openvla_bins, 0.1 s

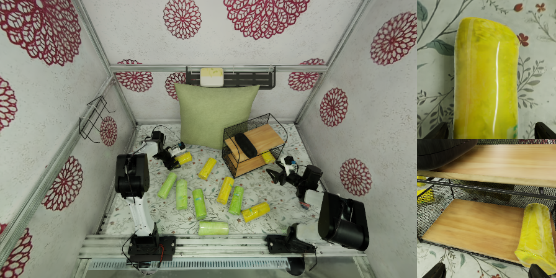R 334 143 887, -61 -40 68, 78 -46 42, 74. L -188 130 1000, 42 39 81, 48 67 -57, 78. Camera 898, 0 -63 -78

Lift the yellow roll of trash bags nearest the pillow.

122 130 121 127 123 122 241 128 129 129 127 128 128 213
